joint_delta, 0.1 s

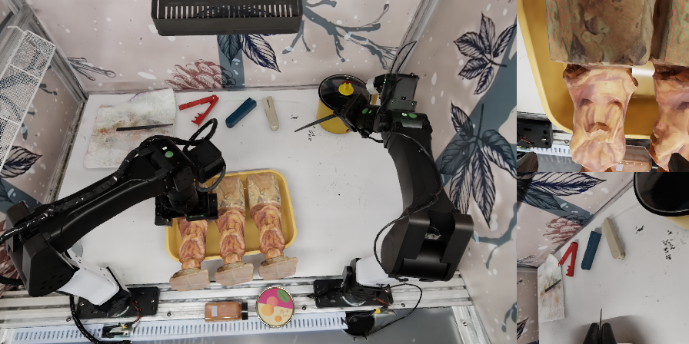R joints -10 84 75 -35 -32 35, 408 -282 255, 69 43 -58, -19 -67 -72, 1. L joints -50 89 81 -85 2 -56, 159 103 167, -6 3 -100, 10 -99 -3, 87. Camera -129 -45 883, 50 -3 -86, -4 -100 1

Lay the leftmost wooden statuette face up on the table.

R495504515483490494499 L501488499503492505501
